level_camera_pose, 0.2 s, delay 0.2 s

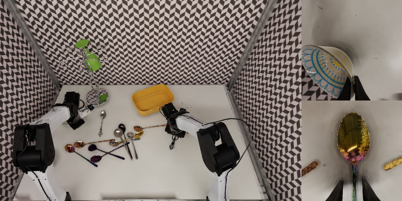R 140 874 475, 15 94 29, 92 -3 -40, 31. L -417 837 515, -30 91 30, 64 42 -64, 5. Camera 889, 0 78 62, 100 0 0
R535719369515594529592497460031 L396709379470591530564542436005

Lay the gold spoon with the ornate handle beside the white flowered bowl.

R535719369515594529592497460032 L396706378470590530563543435000
